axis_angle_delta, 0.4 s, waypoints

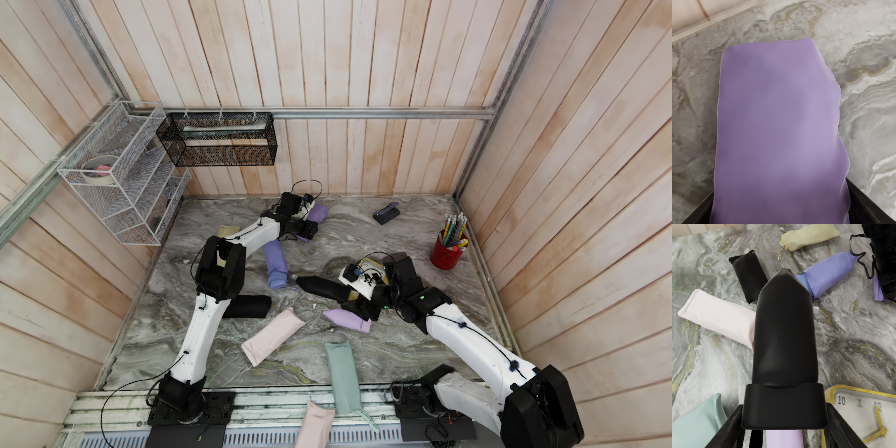R 225 -97 154, 30 74 -60, 92 -39 -2, 52. L 584 41 14, 56 -32 -76, -49 -87 1, 79. Camera -122 -52 880, 64 -2 -77, -2 -100 0

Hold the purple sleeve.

right position: 0.0 0.0 0.0; rotation: 0.68 0.19 0.71 0.1; gripper: 1.1
left position: 0.6 -0.2 0.4; rotation: -0.39 -0.75 0.54 2.0; gripper: 8.0
